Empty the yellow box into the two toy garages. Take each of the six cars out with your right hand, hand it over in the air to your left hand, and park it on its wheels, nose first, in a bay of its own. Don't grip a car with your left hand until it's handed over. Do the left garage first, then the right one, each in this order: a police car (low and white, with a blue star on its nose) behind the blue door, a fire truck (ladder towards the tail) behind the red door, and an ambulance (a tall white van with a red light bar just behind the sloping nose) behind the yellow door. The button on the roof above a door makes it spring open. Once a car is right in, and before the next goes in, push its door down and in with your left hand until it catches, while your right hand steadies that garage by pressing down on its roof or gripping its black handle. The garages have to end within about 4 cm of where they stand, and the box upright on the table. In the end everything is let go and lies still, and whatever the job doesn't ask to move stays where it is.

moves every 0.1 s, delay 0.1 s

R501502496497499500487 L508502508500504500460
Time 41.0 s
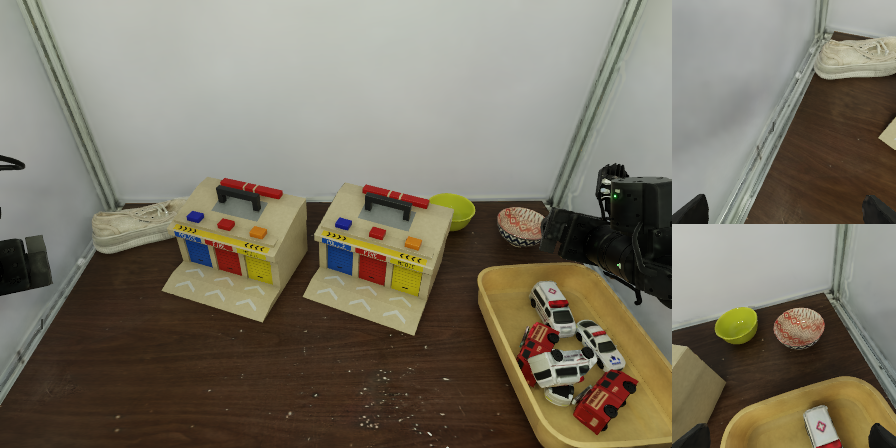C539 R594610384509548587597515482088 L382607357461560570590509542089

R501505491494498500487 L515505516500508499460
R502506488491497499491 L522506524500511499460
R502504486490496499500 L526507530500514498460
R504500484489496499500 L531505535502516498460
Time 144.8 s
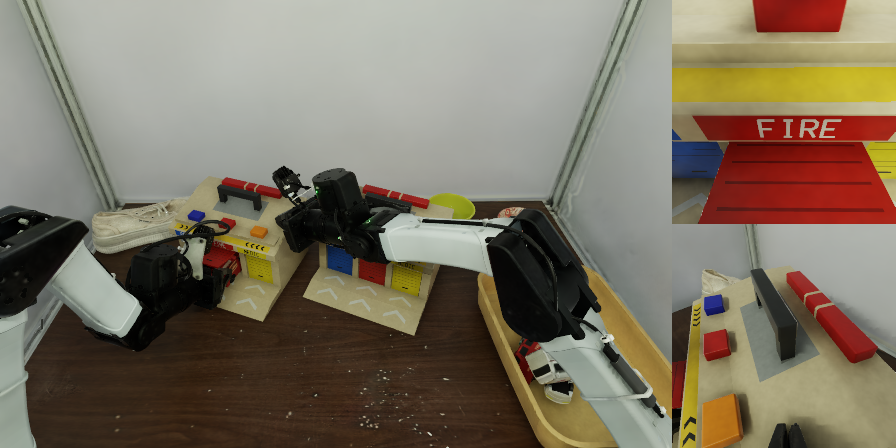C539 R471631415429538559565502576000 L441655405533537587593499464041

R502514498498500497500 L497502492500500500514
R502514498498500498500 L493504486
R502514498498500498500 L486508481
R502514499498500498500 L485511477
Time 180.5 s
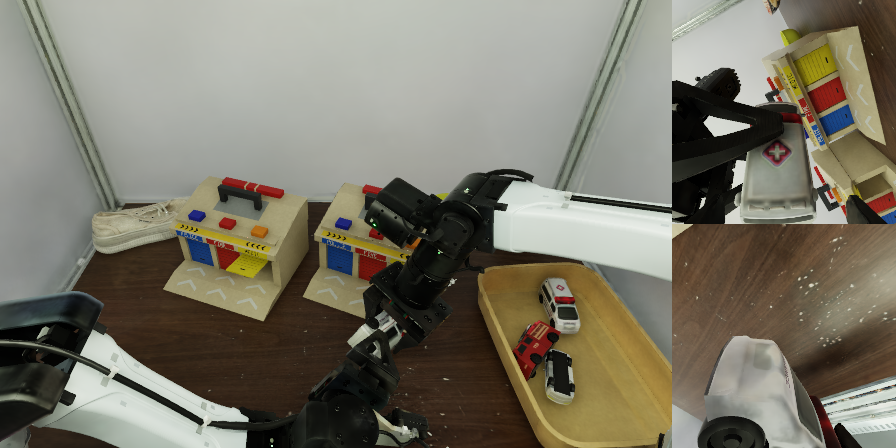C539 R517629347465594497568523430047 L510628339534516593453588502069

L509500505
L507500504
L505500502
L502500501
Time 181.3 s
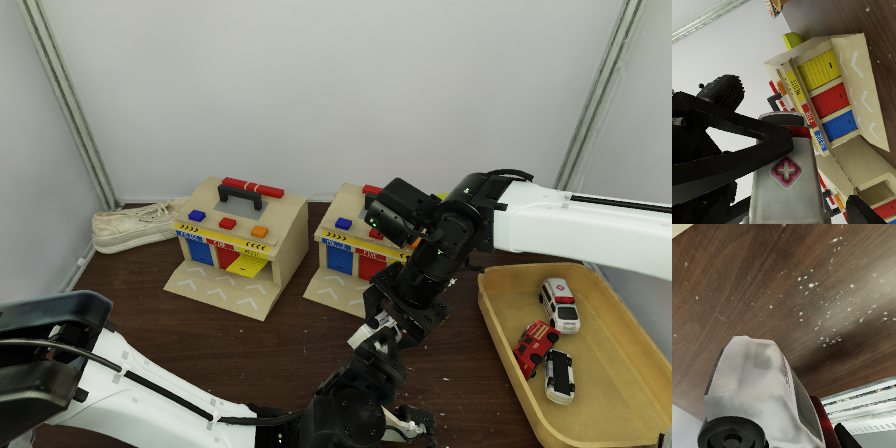C539 R517629347465594497568523430047 L512628340535516592454589502057

L499500500500500500460
L500500500500500500460
L500500500500500500460
L500500500500500500460
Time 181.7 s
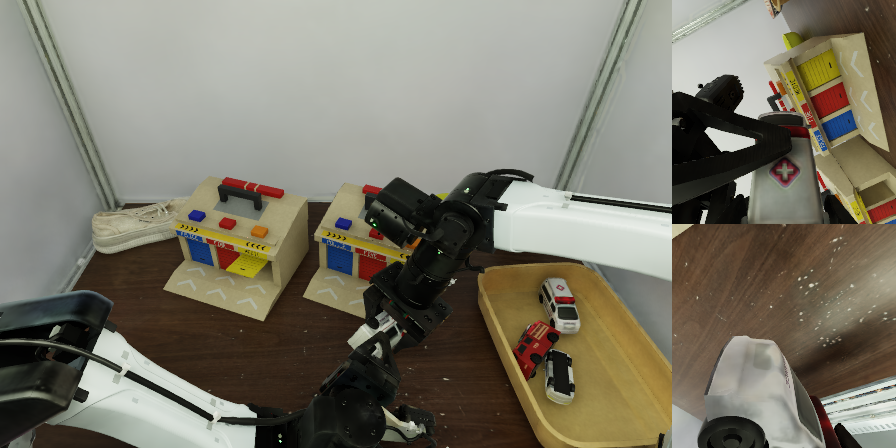C539 R517629347465594497568523430047 L512628340535516593454589502044

hold
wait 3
R500500500500500500522
R500500500500500500522
R500500500500500500521
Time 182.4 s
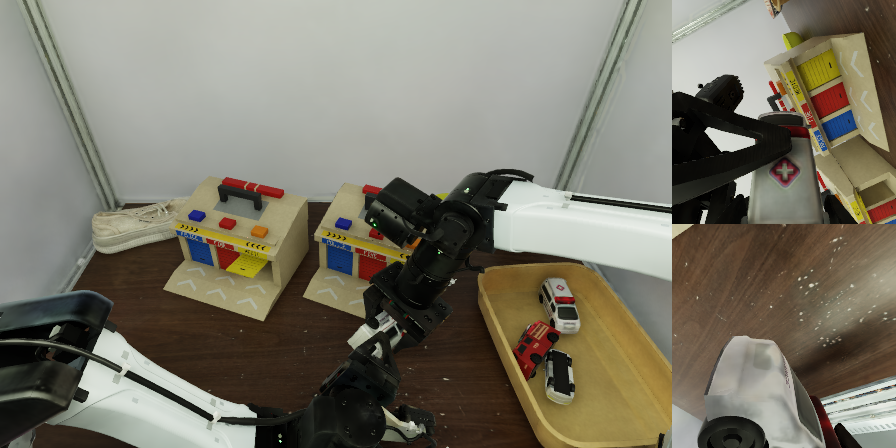C539 R517629347465594497568523430067 L512628340535516592454589502044

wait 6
R506487500
R511474499
R515462499
R516451499
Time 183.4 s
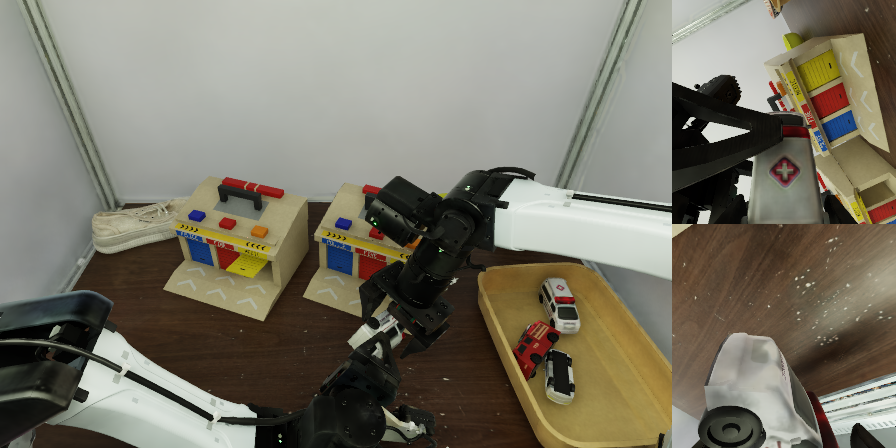C539 R517626346466594497568523430067 L512628340535516592454589502044

R509463509506495500500 L491503503496498493490
R501480516510491497500 L483505506493496486490
R493496522514487495500 L476508509490494480490
R488504528517485494500 L470511509488493477490
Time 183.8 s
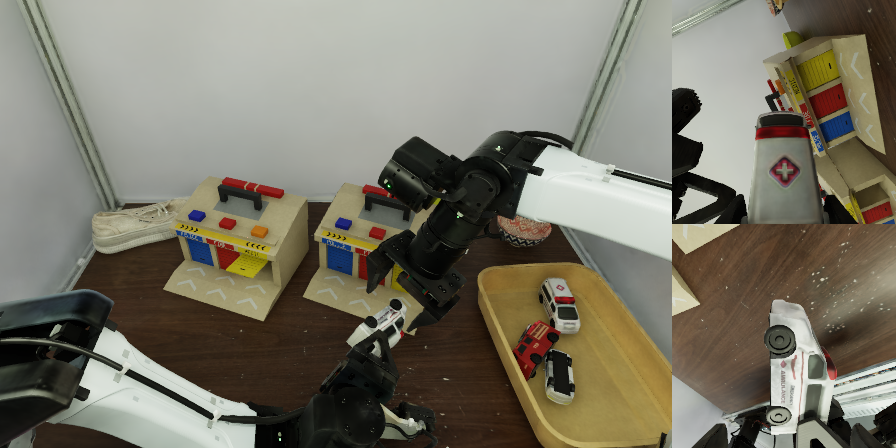C539 R518615349462593502569529434067 L511629342534516593459591499044

R484509531518484494500 L468507508487493473490
R481508534520484495500 L469504507487494471490
R478504537521483496500 L468505507487494471490
R476502538522483497500 L469507508487494471490
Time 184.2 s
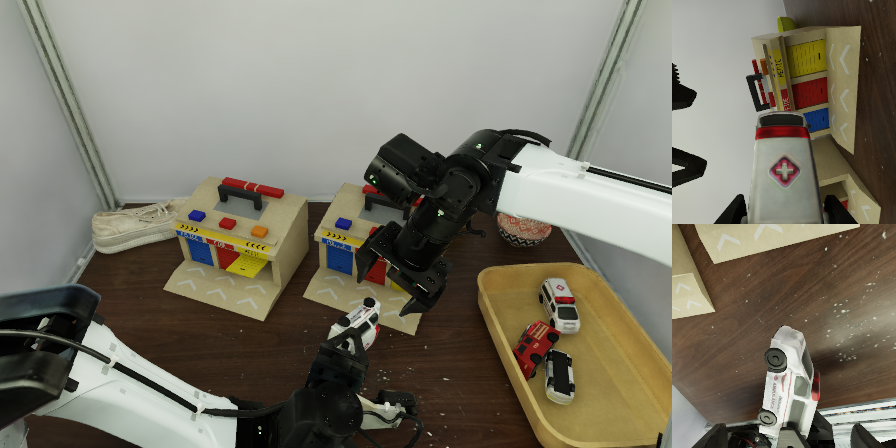C539 R515617356466593511578534448067 L503632345531519593480597487044

R475501538523483497500 L470507508487494471490
R475502537523483497500 L470507507487494470490
R474502537523483497500 L470506507487494470490
R472500537523482498500 L470506507487493470490
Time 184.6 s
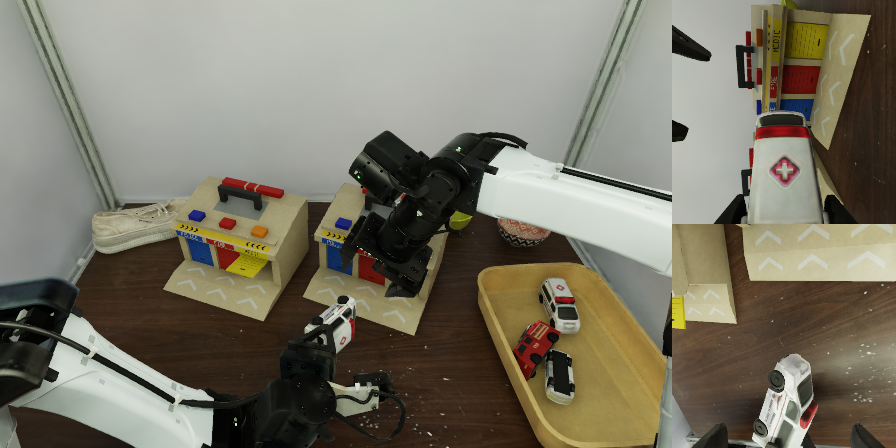C539 R509618366466591524586541469067 L494635348529522593507597475044

R472500538524482498500 L471506507487493469490
R472499538524482498500 L472506506487493469490
R472498540524483498500 L471508506487494470490
R472499540524483498500 L471508506487494470490
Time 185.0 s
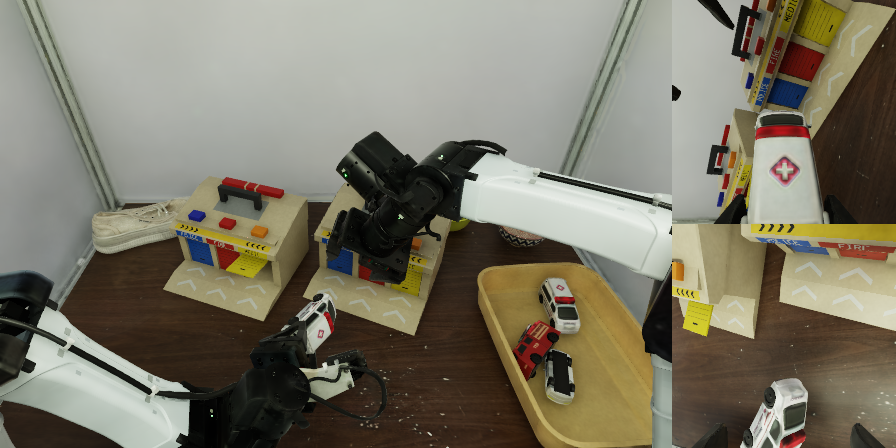C539 R503619373463586534590543491067 L486637351528525593532589467044

R471498541524483498500 L471508506487494469490
R471497540525483498500 L473507506487494469490
R471496541525484499500 L474507505487494469490
R472495543525484499500 L474507505487494469490
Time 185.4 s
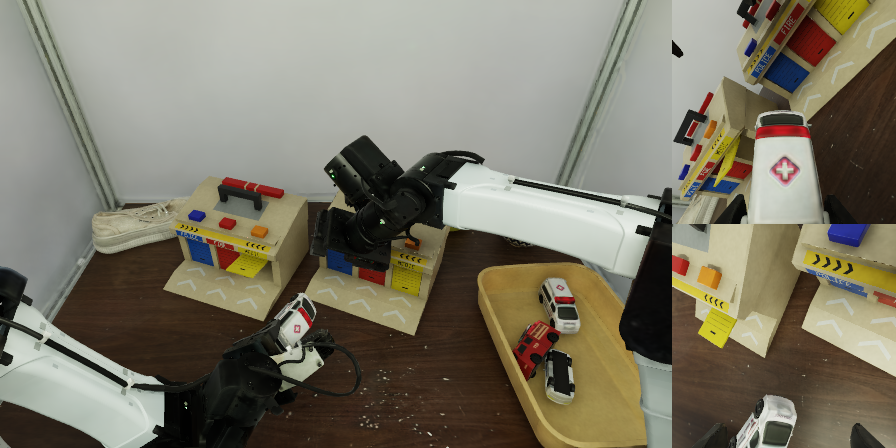C539 R496620380458580543590541513067 L478640354527528592555574461044

R473495544525484499500 L474508505487494469490
R474495545525485499500 L474508505487494469490
R474494544526485499500 L475508505487494469490
R474492543526484500500 L475507504488495469490
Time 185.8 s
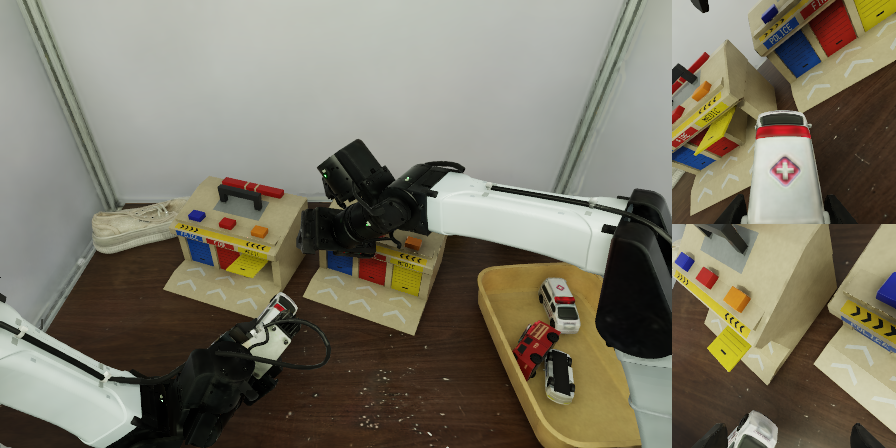C539 R490622389452573550588535533067 L469643357527532591574553459044

R473490543526484500500 L476507504488495469490
R473489543526484501500 L476508503488495469490
R472489542525483501500 L478507504488495469490
R471489540525483501500 L478506503488495469490
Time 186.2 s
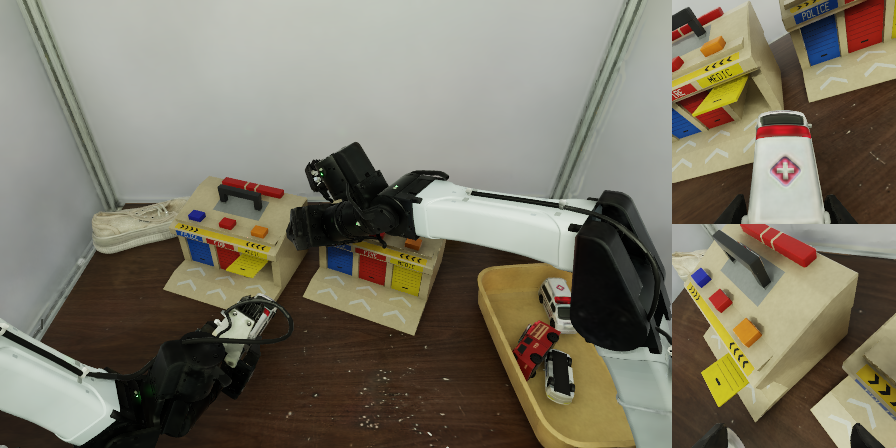C539 R485622399447563556583525551067 L461646360528534589588529461044

R472489537524483501500 L479507513490497473490
R474490533522484501500 L482507519492498477490
R477490528520486501500 L487507523495500482490
R480489524517488502500 L494508519496503488490
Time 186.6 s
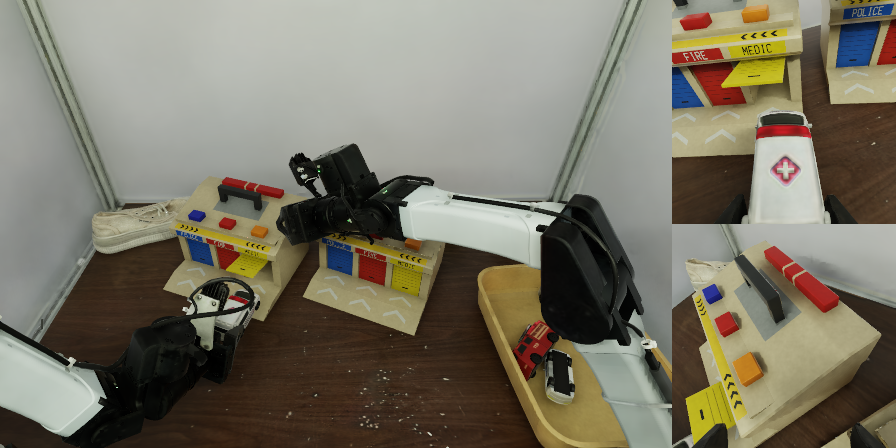C539 R480623406441556558576515563067 L453647366528535589594509467044

R483489520515490502500 L500506514498504491490
R486490517512491503500 L503500512500505493490
R488491516511493503500 L505496512502504494490
R489493515509494503500 L506493512503504495490
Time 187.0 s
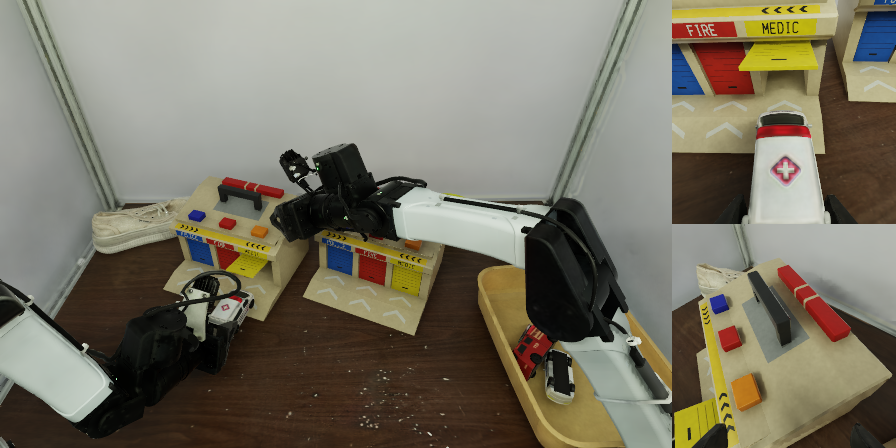C539 R476622410436550558571508570067 L450652371530538587594502467044

R490494514509495503500 L506491511503503495490
R490494513508495502500 L505492510503503496490
R491494512508495502500 L504493510503503497490
R491494513508495503500 L503494510503502498490
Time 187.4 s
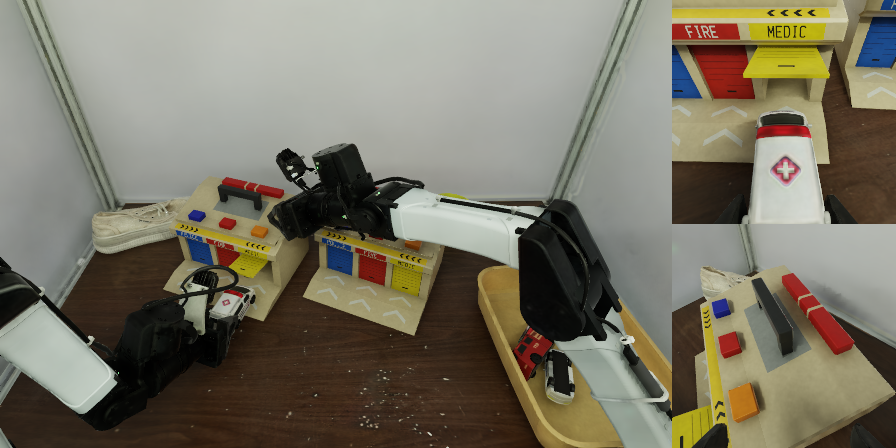C539 R475621412434547558568504573067 L449652374532538587594499466044

R493495511506496503500 L504494508503502498490
R494496511505497503500 L505492505503502498490
R495495510505498503500 L505492503503503498490
R495495509505498503500 L505492502503502498490
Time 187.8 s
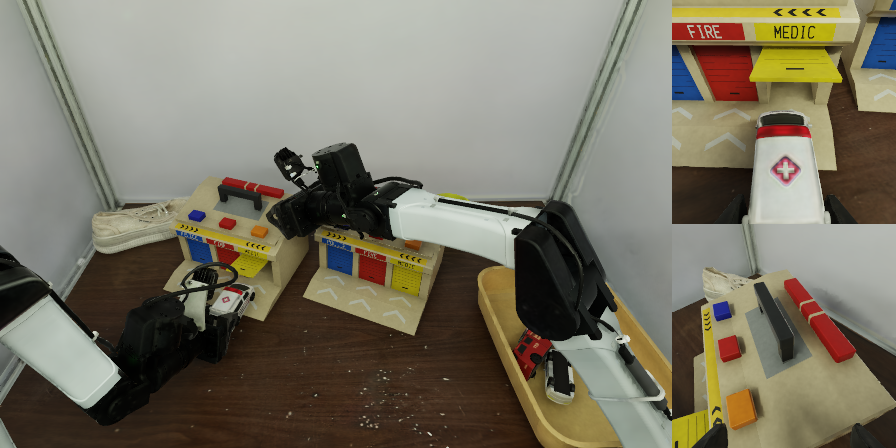C539 R474621412433547558567503574067 L449653376532538587594499466044

R495495508504498503500 L504492502503502499490
R495495508504498503500 L504492502503502499490
R496496507503498503500 L504493502503502499490
R498498505503499502500 L503494502
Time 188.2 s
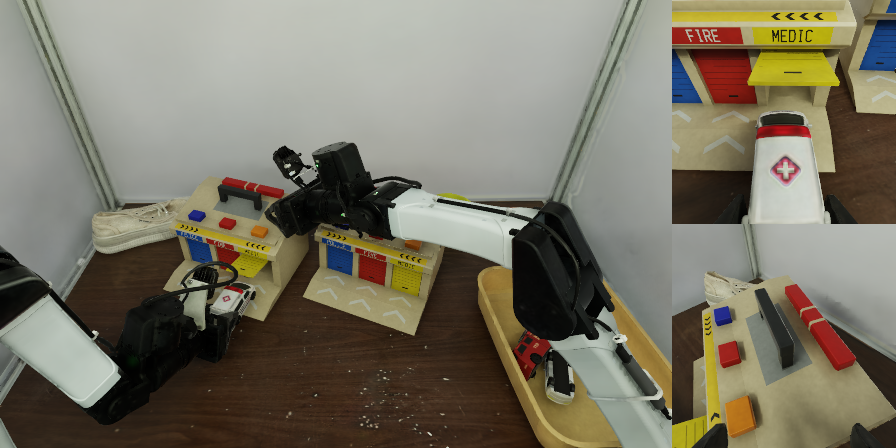C539 R473621414432544558566502575067 L449652376533536587594499465044

R499498502 L502495501
R499498500 L501498501
hold
R499502498
